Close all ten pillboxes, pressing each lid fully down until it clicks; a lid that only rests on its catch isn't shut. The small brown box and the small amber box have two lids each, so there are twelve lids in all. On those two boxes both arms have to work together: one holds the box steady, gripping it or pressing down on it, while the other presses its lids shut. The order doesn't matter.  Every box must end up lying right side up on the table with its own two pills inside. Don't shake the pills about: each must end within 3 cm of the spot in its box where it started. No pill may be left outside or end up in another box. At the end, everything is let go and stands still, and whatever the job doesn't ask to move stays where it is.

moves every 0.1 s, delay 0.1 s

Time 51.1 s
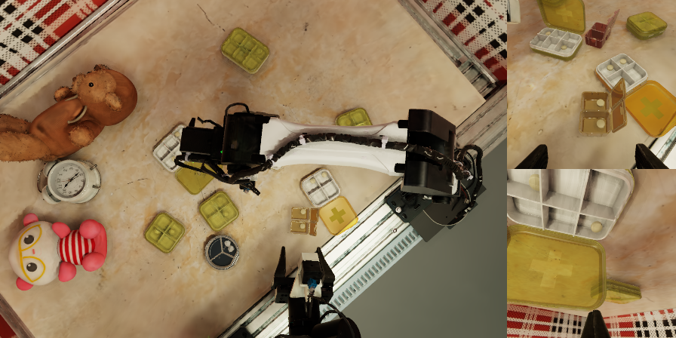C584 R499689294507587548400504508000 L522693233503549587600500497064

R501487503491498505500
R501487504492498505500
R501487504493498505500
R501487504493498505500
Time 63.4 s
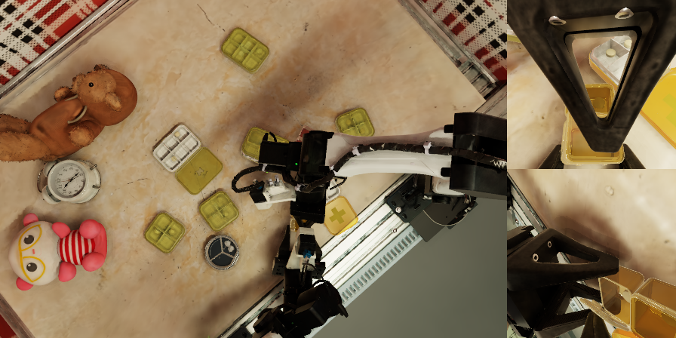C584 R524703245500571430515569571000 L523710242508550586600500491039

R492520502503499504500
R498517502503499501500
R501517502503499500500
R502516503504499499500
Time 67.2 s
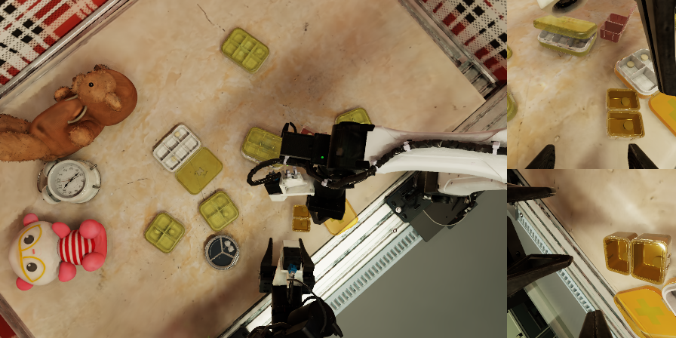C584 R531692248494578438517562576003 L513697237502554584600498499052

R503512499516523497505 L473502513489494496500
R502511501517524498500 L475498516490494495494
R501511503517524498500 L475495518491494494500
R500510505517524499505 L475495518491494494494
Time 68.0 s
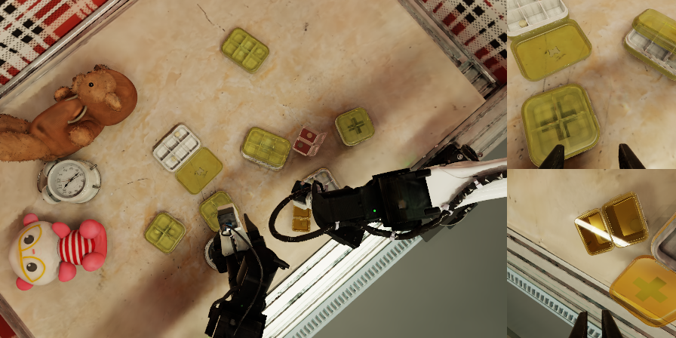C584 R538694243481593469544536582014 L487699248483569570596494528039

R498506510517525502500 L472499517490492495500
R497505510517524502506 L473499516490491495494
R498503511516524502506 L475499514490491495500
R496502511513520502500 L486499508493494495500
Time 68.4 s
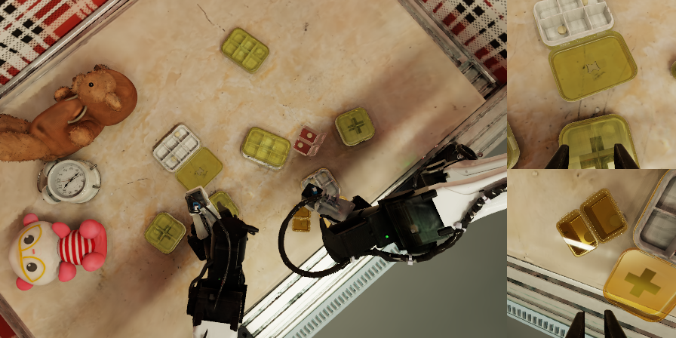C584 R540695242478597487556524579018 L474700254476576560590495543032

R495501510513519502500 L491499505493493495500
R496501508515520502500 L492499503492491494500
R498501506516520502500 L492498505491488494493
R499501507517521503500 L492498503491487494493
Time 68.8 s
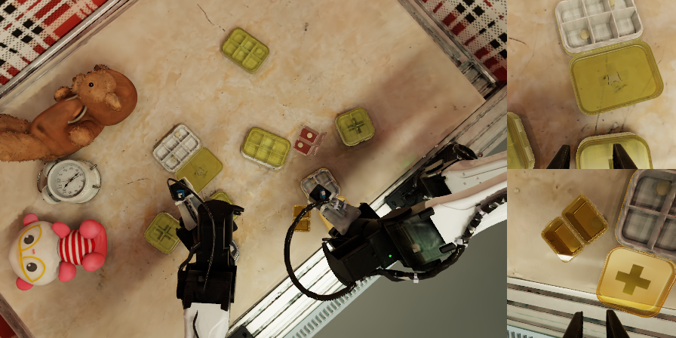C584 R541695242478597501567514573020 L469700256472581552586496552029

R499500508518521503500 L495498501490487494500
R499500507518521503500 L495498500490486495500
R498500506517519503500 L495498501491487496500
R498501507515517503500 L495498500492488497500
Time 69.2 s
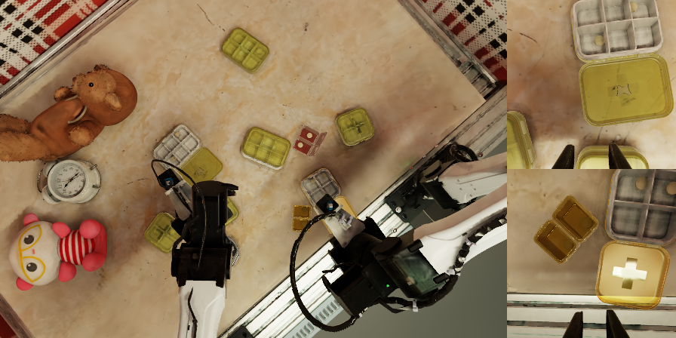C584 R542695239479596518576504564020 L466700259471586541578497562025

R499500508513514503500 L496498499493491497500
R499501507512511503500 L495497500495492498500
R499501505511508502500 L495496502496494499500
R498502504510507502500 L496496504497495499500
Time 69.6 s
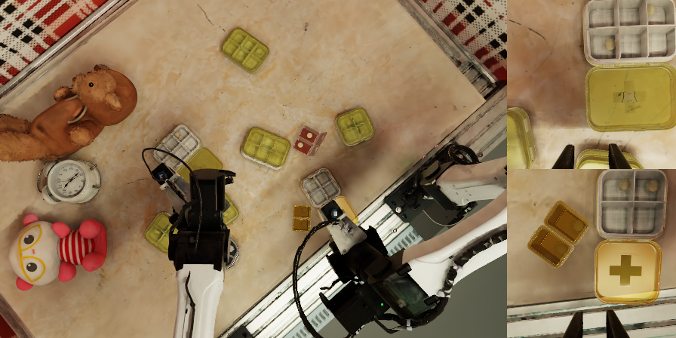C584 R542695238482594528583499556020 L465700260469589534572498569025

R498501505508505502500 L497496503498497499500
R498500507507504502500 L498497501
R498500507506503502500 L499497499
R498500507506503502500 L501497500
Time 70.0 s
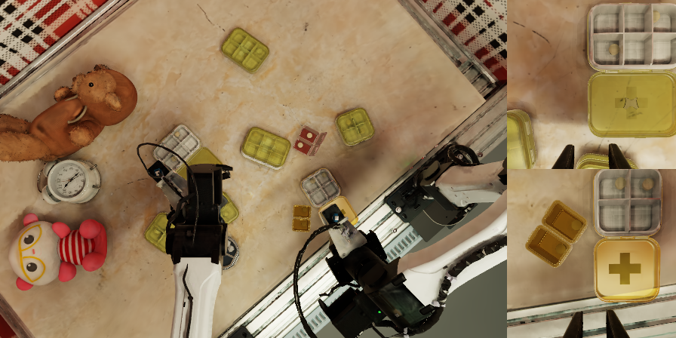C584 R542695238483593532584497554020 L464700260469589532570499571025

R498501507506502502500 L501497500
R498501506505502501500 L501497500
R499500504503501501500 L501497500
R499500502 L501498500
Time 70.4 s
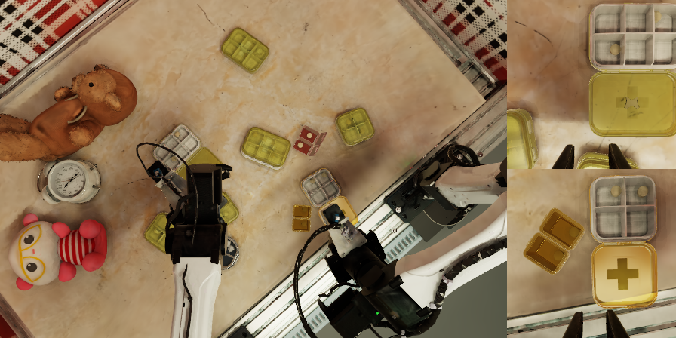C584 R542695239482592536585496552020 L464699260469590532570499571025

hold
hold
hold
hold
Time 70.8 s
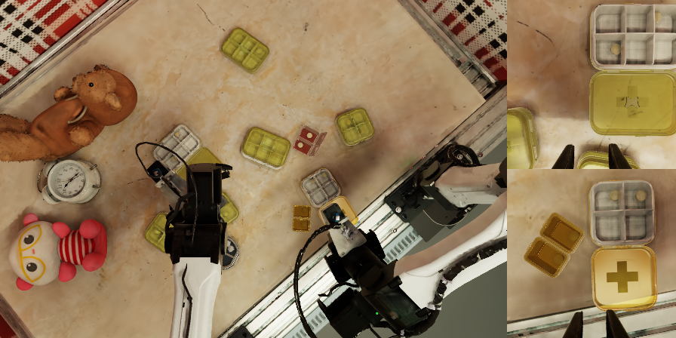C584 R542695239482591537586496552020 L464699260469590531570500572025

R496511501506500506500 L495509506505500505500
R491521503512500511500 L489518512510500510500
R489530506516499515500 L486526515515500515500
R487532509516500516500 L486527517518500517500
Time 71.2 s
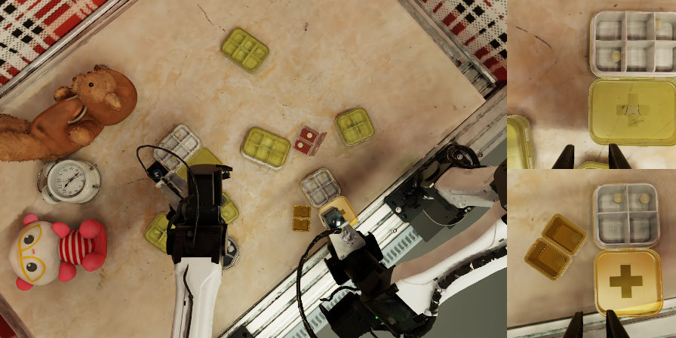C584 R541699239478587544585496553020 L462702261465587535569499572025

R489526508512500514500 L488518520518501515500
R492521506508499510500 L491509523518502513500
R496515505504499505500 L494504517512501509500
R500512505502500502500 L497505507506501506500
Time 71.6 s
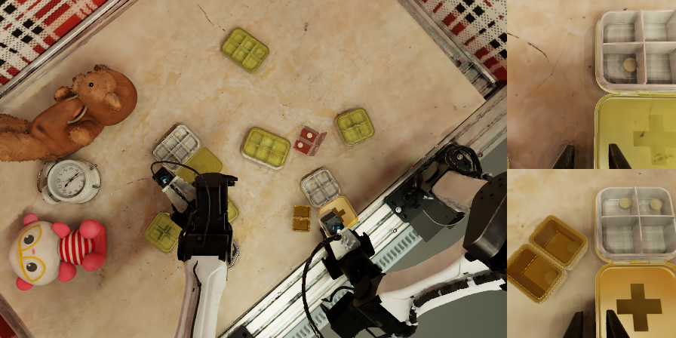C584 R540707241470578555585495553020 L459710264455578544569499572025

R501508504501500501495 L499506500502501503495
R502507503500500500495 L500506497500502503495
R502507502500501500492 L500506495499502502492
R502507501499501500493 L500506495498502502492
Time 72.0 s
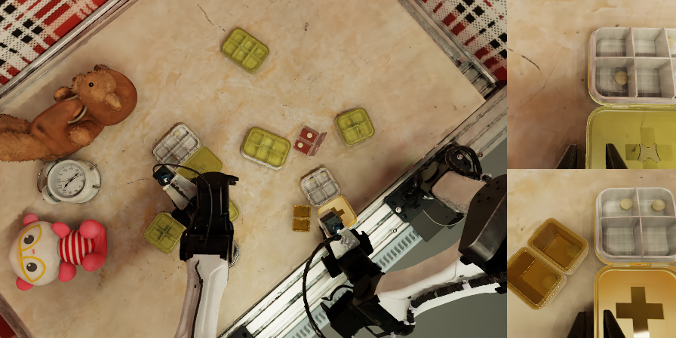C584 R539708241468576556584496554014 L459710266453574548569497572019

R502507501499501500494 L500506495498501502492
R503507501499501499495 L500506494498501502494
R502507500499500499495 L500506494498501502495
R504507501 L500505494498501501495
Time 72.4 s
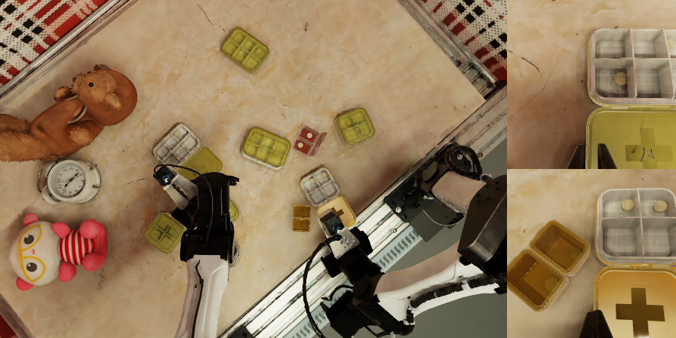C584 R539708241467575557584497554002 L458710266452573549569497572007

R504507501 L501505495497501500495
R504507501 L502505496497501499500
R504507501499501498506 L502505496497501499500
R504507501 L502505496497501499500
R506500502499501496500 L503501491495501498506
R508493503500500494500 L503496487493501498500
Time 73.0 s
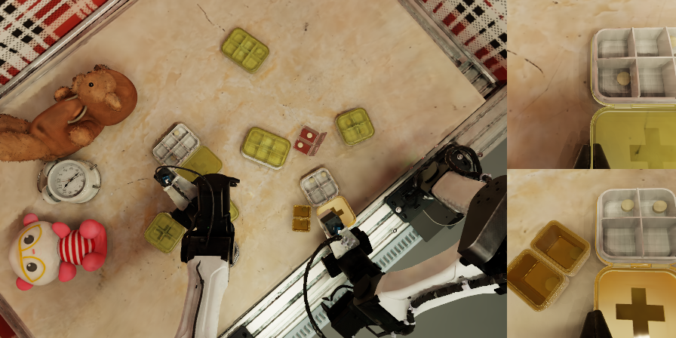C584 R539708241466575557584497554002 L458710266451572549570498572001

R509493500496500491500 L505496484489500494500
R510492497491499489500 L507496483486498491500
R511490494485498486500 L509493485484495486500
R511487492481498484500 L511491485483492483500
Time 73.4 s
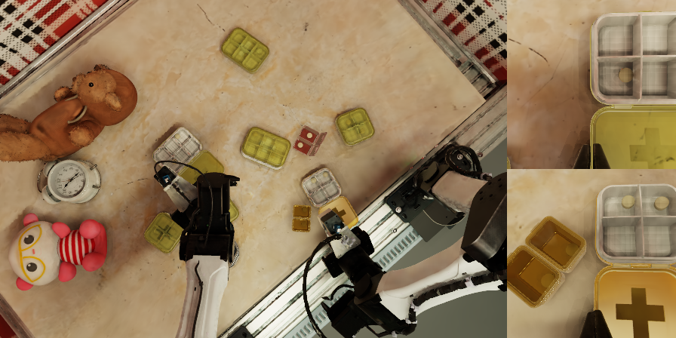C584 R540707241470579554584496554002 L459710263455579542570502572002

R513487492479497482500 L513488488483489482500
R515488491479496481500 L512488491484485482500
R516487490478496481500 L513487495486483481500
R516486489477495482500 L514487497488481481500
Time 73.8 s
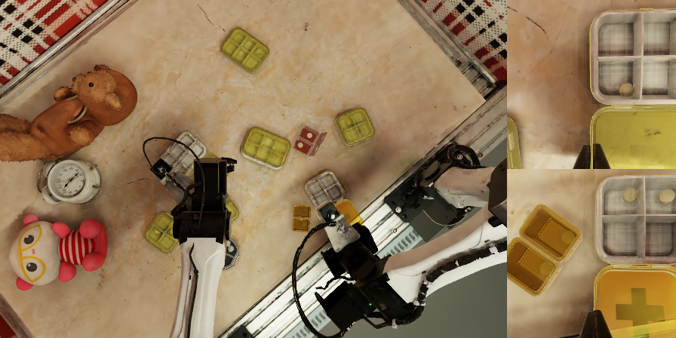C584 R541705241481591537584496554002 L463708261466591524564504576002

R516485487476495483500 L514486499489480481500
R516484486475495484500 L514484502491479482500
R516483485475495484500 L514484504492478482500
R515483484475495484500 L514483505493478482500
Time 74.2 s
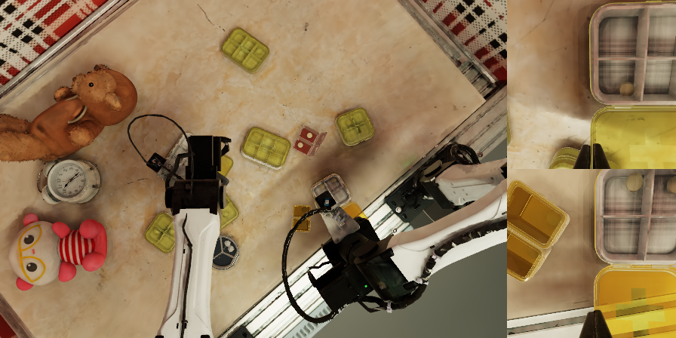C584 R544703240495598517584495554002 L467706262480598507552504585002

R515482484474495485500 L514483507494478481500
R515481484474495486500 L513483508495478481500
R514480485473495487500 L512484509495478481500
R513480485473494487500 L512484509496478481500
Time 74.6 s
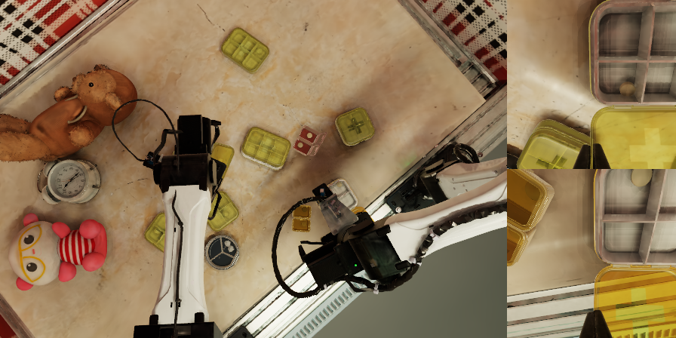C584 R546701239509599496584495554002 L471704264498600497536504593002

R512480486472494488500 L512484510497479480500
R511479487472494488500 L511484511498479479500
R509480488472494488500 L510484512499480479500
R508481489472494488500 L509484513499480478500
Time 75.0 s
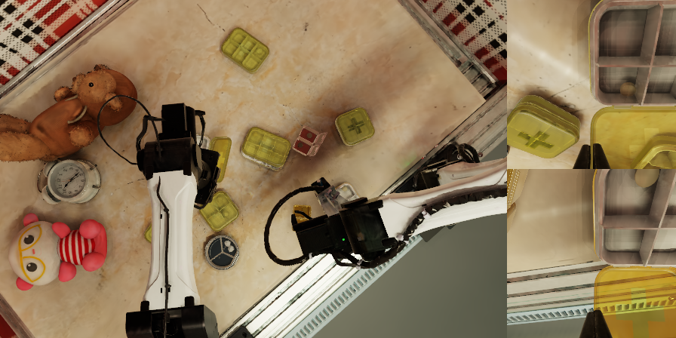C584 R548699240521594474583496555002 L474703266517598494520503598002

R506482492472495488500 L508484513500481477500
R505482493472495488500 L507483513501482476500
R501484495473496489500 L505482511502484475500
R499487497474497490500 L505482511503486475500
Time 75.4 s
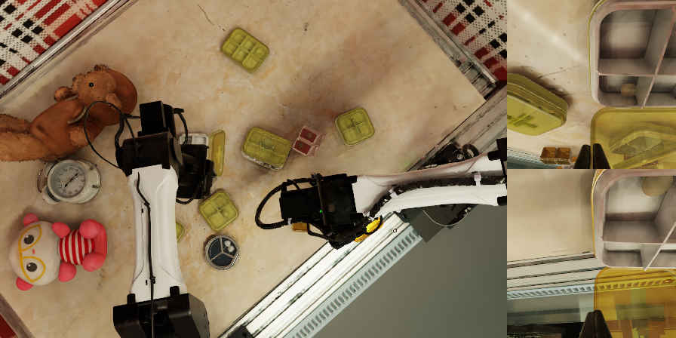C584 R548699241534583455583497556002 L476702268538592496504503600002

R498490498478499492500 L503482509503489474500
R496491498482500494500 L501483507503491473500
R497493498489500497500 L498486505503494473500
R497496498493500499500 L494488505504497474500
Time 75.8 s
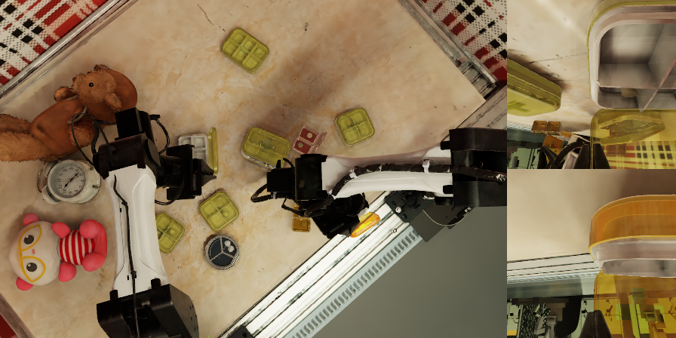C584 R547700242542570442583497556002 L475701268559581501494504600002

R498495498495500501517 L493491506505498480500
R497495498496500502517 L493492506504498484500
R497494498496500502511 L496492505503497490500
R498494498496500502500 L497493506502497495500
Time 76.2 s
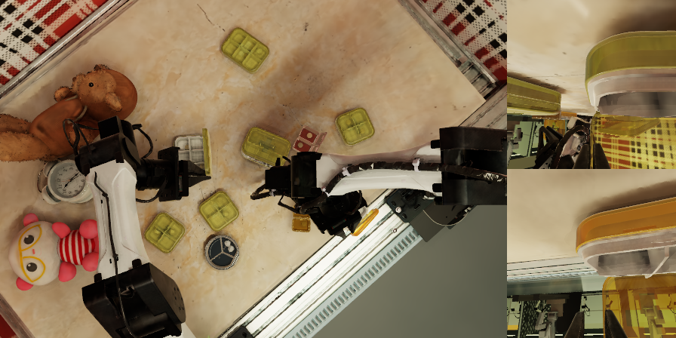C584 R547700242542569441583497556018 L473704268573569503492504600002

R497489509501499501500 L498492505502497498518
R496484521506499500500 L498493505502498498518
R494470523512500503495 L498492505502498498511
R496459519515502506495 L498492505502498498500
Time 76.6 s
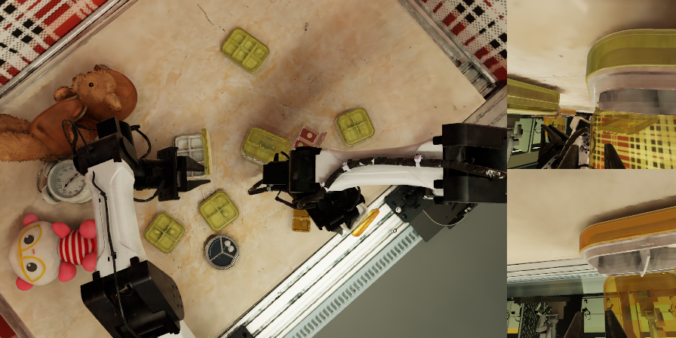C584 R544699246541571443583497555017 L473704269574567503492504600018

R502461511512501505495 L498492505501497498500
R511468496514502508494 L487489503501497502500
R518478483515502509495 L475487500500497506500
R525482476516500511495 L471475502501496513495
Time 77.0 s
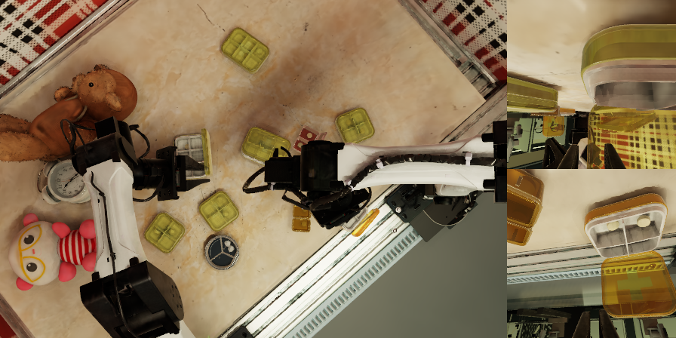C584 R544689248533582454583497555008 L472702269574567505491502600018

R525483476516500512495 L473467503500496518495
R516489485512502510500 L483469502500497517495
R507494494508505506500 L498468506501497520494
R500498502505506503500 L510472507502497521495
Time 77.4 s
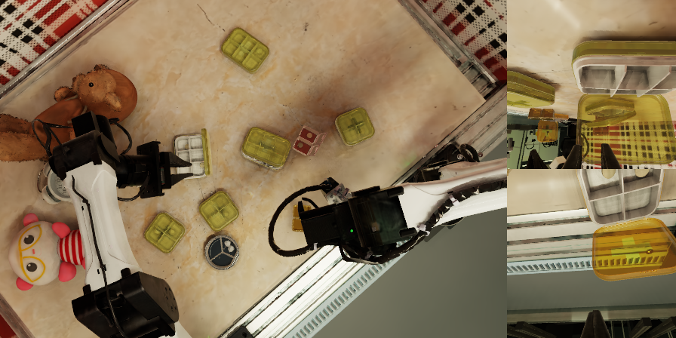C584 R552684239526591467580499560000 L464697271565576508487501599012

R498499503503505502500 L516476510503497520500
R498498502501503502500 L515481510504497517495
R499498501 L507486508504497515495
R500498500 L502488507503497513500
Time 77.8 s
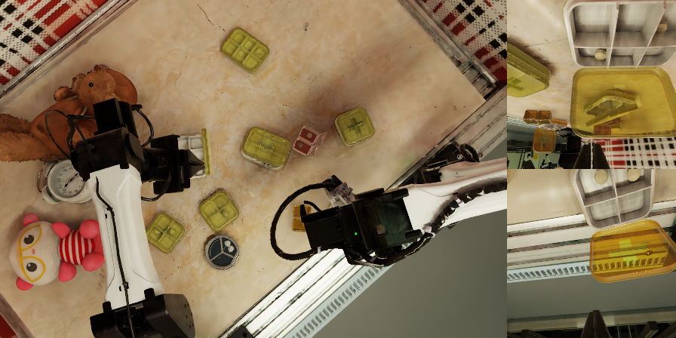C584 R552684239524592469582497557000 L471692273554584507489499599000

R500497500 L500487506504497511500
R500497500 L501485506505497510500
R500498500 L503483506505498510500
L505482506505499509500
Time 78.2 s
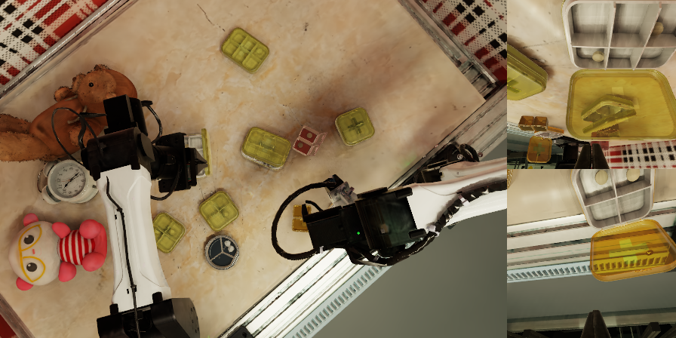C584 R552684239523592469583498556000 L472692273547588507488499599000

L504483506505499509500
L501483506506499508500
L498483506507498507500
L496482506507498506500
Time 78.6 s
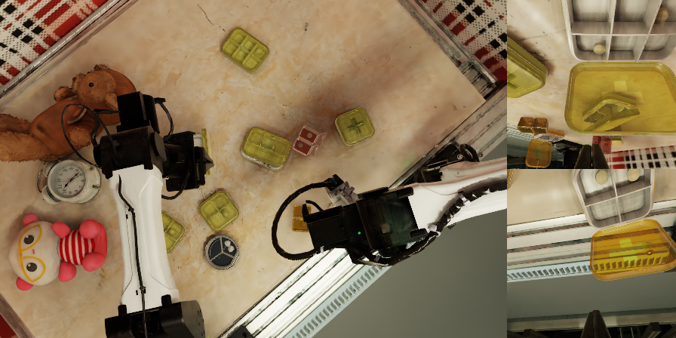C584 R552684239523592469583499556000 L475692274544590506489499599000

L496483505506498505500
L496486504505499504500
L496486504505499504500
L497487504505499504500
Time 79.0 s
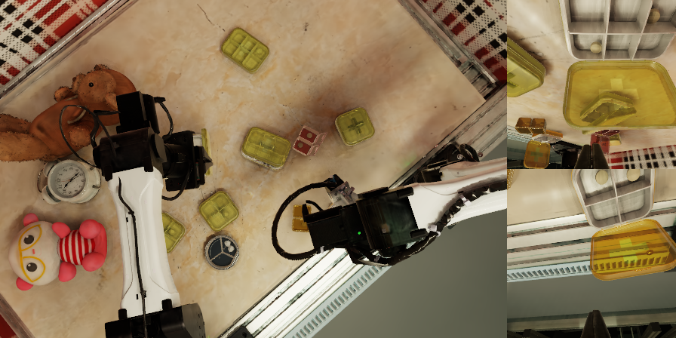C584 R552684239523592469583499556000 L474690274542590507488497599000

L498489504504499503500
L499495503
hold
L500502501
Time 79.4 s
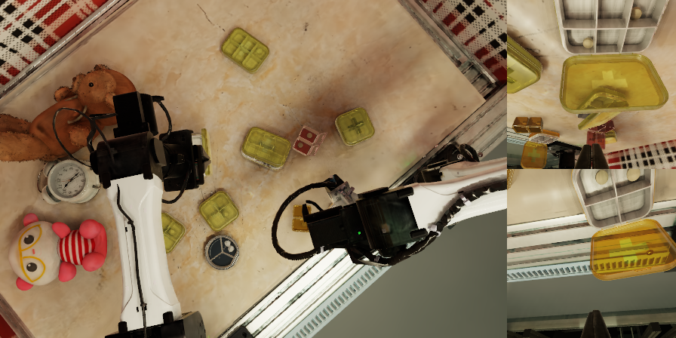C584 R552684239523592469583499556000 L474687275539591512487493599000

hold
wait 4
R512508500505500503500 L505508505499499503500
R525516500510500506500 L510514509498498507500
R530519501512500507500 L512517511498497509500
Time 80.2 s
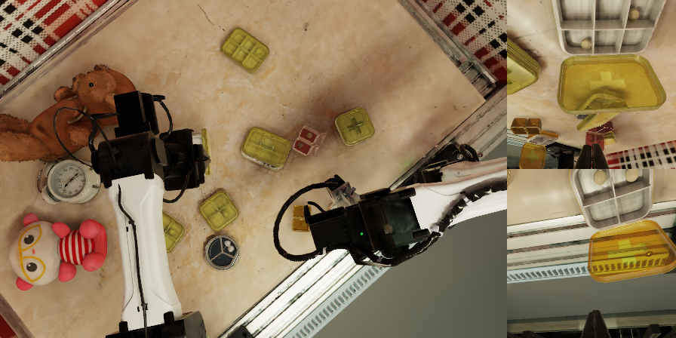C584 R554685239522593471582498557000 L474687276538592512487492599000

R516520506516503511500 L515523512496497511500
R500523511519506514500 L515529511494497513500
R484518522520503515500 L507536506491498517500
R472509532519501515500 L500538502489500521500
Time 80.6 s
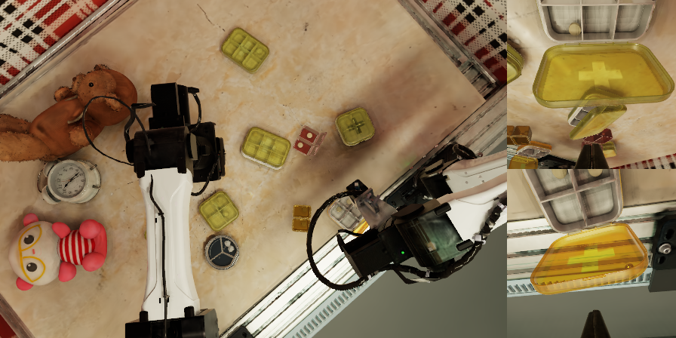C584 R563691240514598485580497559000 L482691279528595510488493599000

R472502527514501512500 L492528499491499517500
R474503522508499508500 L474513498492500518500
R475505516504496505500 L459501495491500520500
R477506512502496503500 L459498494491501518500
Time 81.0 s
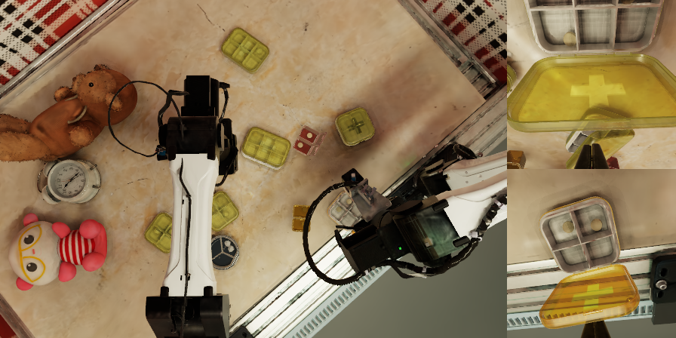C584 R557692246504600496583499556000 L482696281513599505491496600000

R475509514502496503500 L455507494492501514500
R472510516501497503500 L453518493493502510500
R471515518501498503500 L454524495495501506500
R473520516501498503500 L457526497497501504500
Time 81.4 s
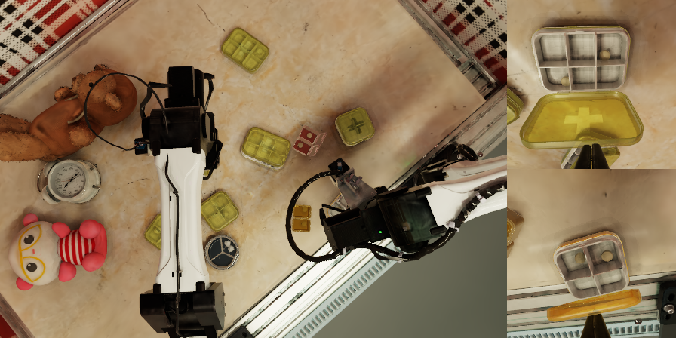C584 R551695252503600497583500555000 L470693282501600505490495599000

R478523512501498502500 L464532497497501503500
R483526511 L471536498497502502500
R489523507501498501500 L477537498497502501500
R494520504501499500500 L479537497497502501500
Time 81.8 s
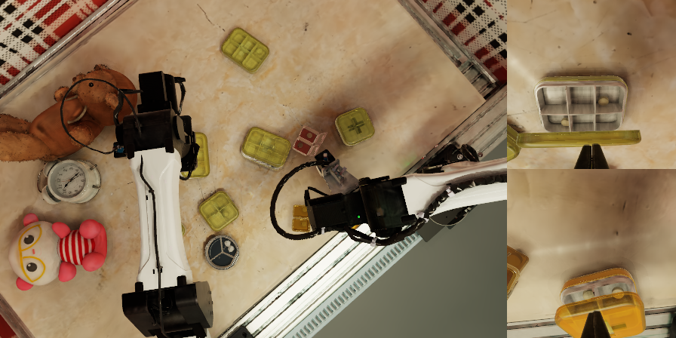C584 R546701256502600497584500554000 L460698282499600505489495599000

R503516503502499497500 L485535495496501501500
R510513504502499494500 L490532494495501501500
R511496503502499494500 L495527492494501501500
R512480503503499494500 L496526489493501500500
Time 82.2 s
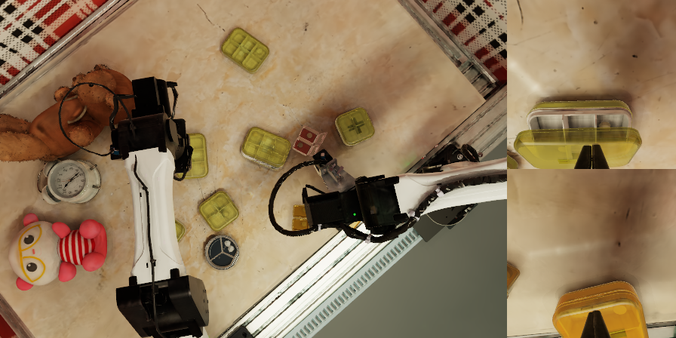C584 R546704256503600497584499555000 L457704281499600504489495599000

R513468502503499494500 L497526486491501500500
R496469506502501498500 L499510485491501500500
R482479510501503501500 L500493485491501500500
R475491514501504501500 L500479485491502500500
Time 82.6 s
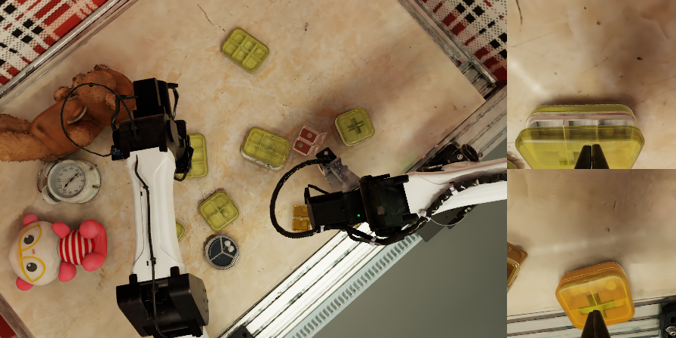C584 R546697256505600497584498554000 L457704281499600503489497599000

R471496518501508500500 L489475488495501501510
R468495520501511500500 L478480487498501501510
R465494522501514500500 L471487485499500502516
R464493522501515500500 L465484487502498502509
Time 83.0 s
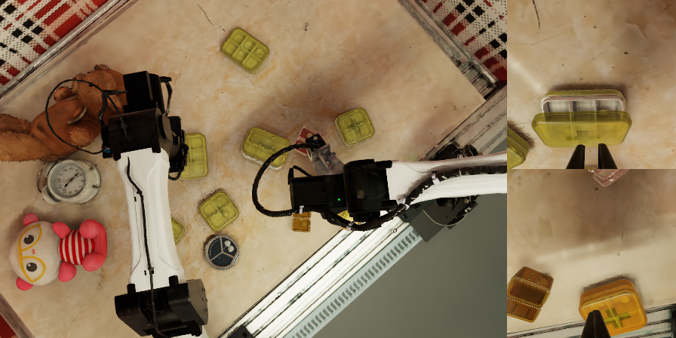C584 R538695262504600497589498545000 L455696281499600504489496599011

R466494522501516499500 L466479489505497503515
R468495522501516498500 L470477491508497504511
R469495522501517497500 L472482492509498504515
R469496522501517497500 L472487494509498505510
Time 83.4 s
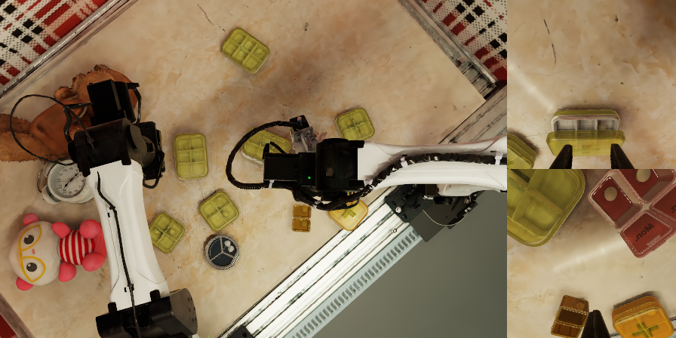C584 R527693269503600496595499530000 L445691278497600508484491598030

R469496522501518497500 L472492496509497505514
R470496522501518497500 L474494497509497505510
R474497520501519497500 L477495498509496505515
R478498518501519497500 L479494499509496505510
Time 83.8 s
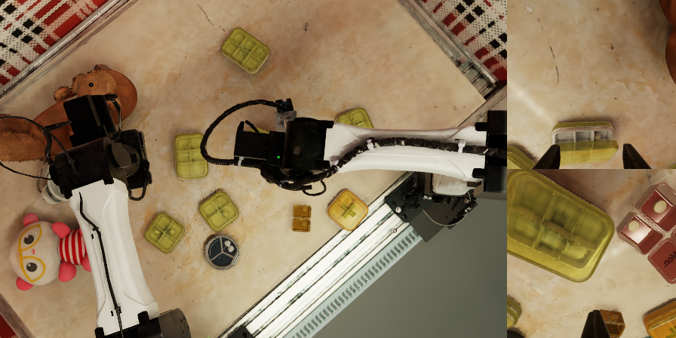C584 R516691276502600496599499513000 L439690275494599515480484597048

R485500514501519497500 L482494500510496505515
R488501511501519497500 L484494500510496505510
R491502509501519497500 L486495500510495505510
R492502508501520497500 L486494502510495505505
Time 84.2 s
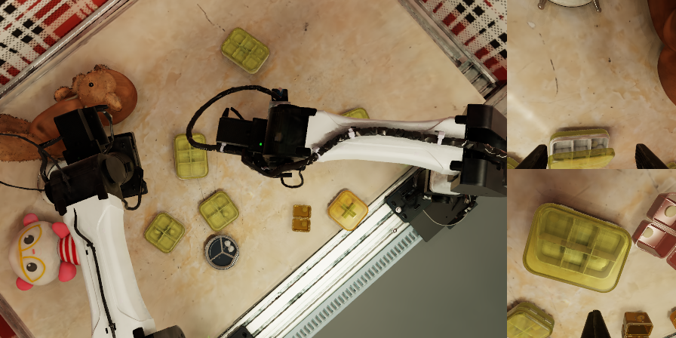C584 R510689279501600496600499496000 L435689274491597522478477595066

R494503508501520497500 L486495502510495505500
R494503508501520497500 L486495501510494505500
R494503508501519497500 L486496499510494504500
R494503508501518497500 L486496499509494504500
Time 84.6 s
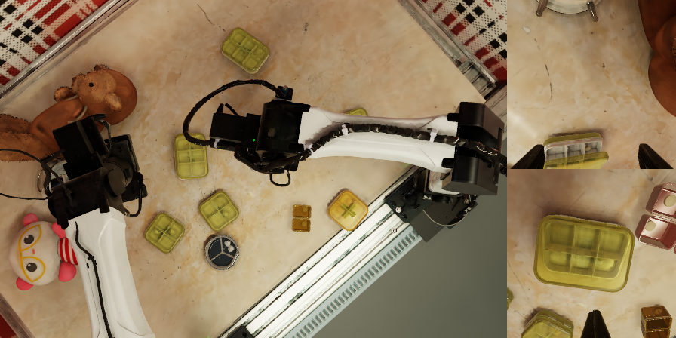C584 R508689280500600495598499478000 L434690273488595529475469592069

R494503508501514498500 L486496499509495504500
R494503508501511498500 L487497499508495504500
R495504507501507497500 L489498497506496504500
R497505505501505497500 L489498496505496503500
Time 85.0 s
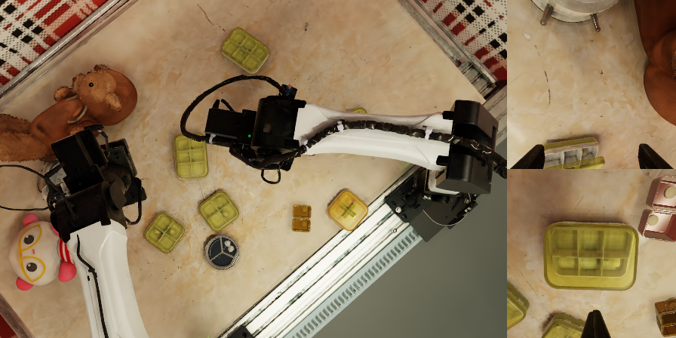C584 R507688281499600495594499467000 L432690272485593534472464589069

R499505504501503497500 L490497497504497503500
R500505504501502497500 L491496498503497503500
R500505504501502497500 L492496499502498503500
R500505504501502497500 L493496498502498503500
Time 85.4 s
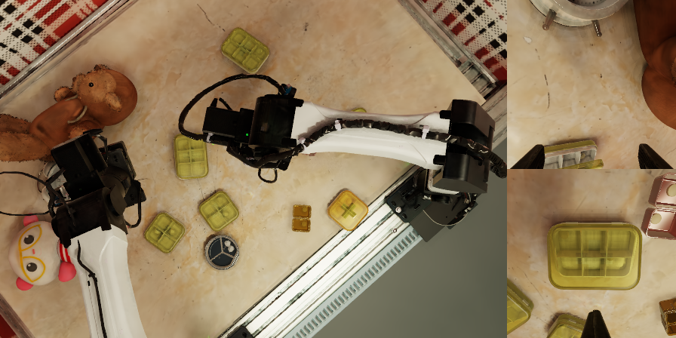C584 R506688282499600495594499465000 L432691272484592535470461587069

R500504503501501497500 L493497498502498503500
R501502503 L493497498502499502500
L494497498
L495498499
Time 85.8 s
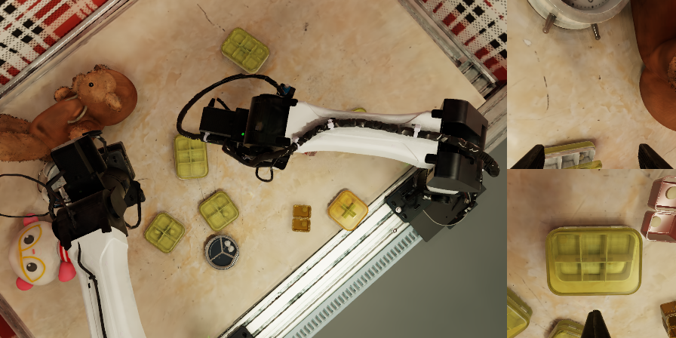C584 R506690282502600496593497464000 L431690271483592536470460586069

L498500499
hold
hold
hold
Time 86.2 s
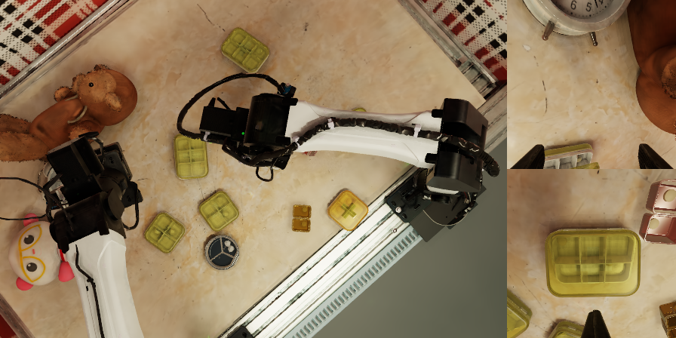C584 R506690283502600496593497464000 L430690271482591537469459586069

hold
R495515498500500502500
R491529497500499504500
R488541496500499504500
R492540496
R493532496500499503500
